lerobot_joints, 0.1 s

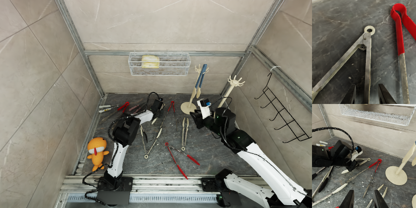R joints 30 56 58 -24 0 0, 293 -137 329, 81 46 -36, 50 -87 0, 29. L joints -29 127 88 -10 -8 -6, 503 46 46, 63 -21 -75, -34 -94 -2, 32. Camera -114 72 885, 64 0 -77, 1 -100 1
{"right_j1.pos": 30.3, "right_j2.pos": 55.5, "right_j3.pos": 58.4, "right_j4.pos": -23.9, "right_j5.pos": 0.1, "right_j6.pos": -0.4, "right_grip.pos": 31, "left_j1.pos": -29.3, "left_j2.pos": 126.8, "left_j3.pos": 87.5, "left_j4.pos": -10.4, "left_j5.pos": -7.6, "left_j6.pos": -5.9, "left_grip.pos": 34}

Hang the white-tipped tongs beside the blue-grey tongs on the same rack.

{"right_j1.pos": 30.3, "right_j2.pos": 55.5, "right_j3.pos": 58.4, "right_j4.pos": -23.9, "right_j5.pos": 0.1, "right_j6.pos": -0.4, "right_grip.pos": 31, "left_j1.pos": -26.5, "left_j2.pos": 126.2, "left_j3.pos": 92.4, "left_j4.pos": -14.4, "left_j5.pos": -1.0, "left_j6.pos": 1.5, "left_grip.pos": 35}
